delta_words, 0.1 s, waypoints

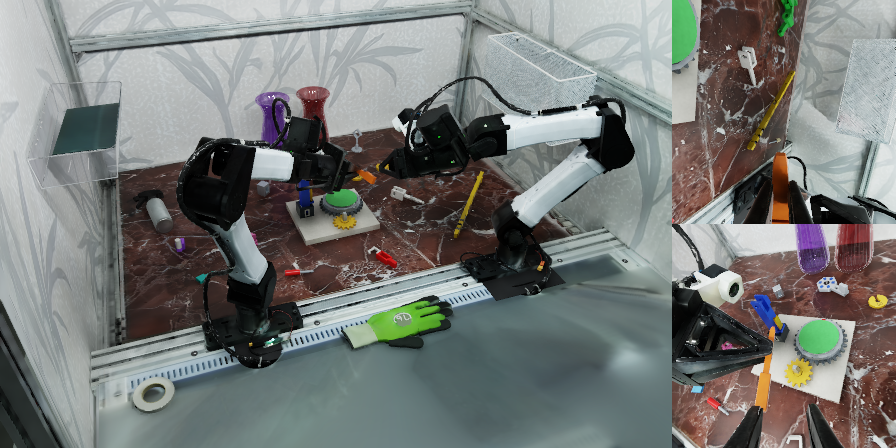R 118 644 1081, -70 49 52, 70 32 64, 30. L 43 669 1109, 71 42 56, 32 -91 27, 11. Camera 861, 0 60 80, 100 0 0

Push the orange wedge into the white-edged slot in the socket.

R left 3 down 7 near 15 cw 4 tipleft 4 close 1 L down 1 tipaway 0 close 11
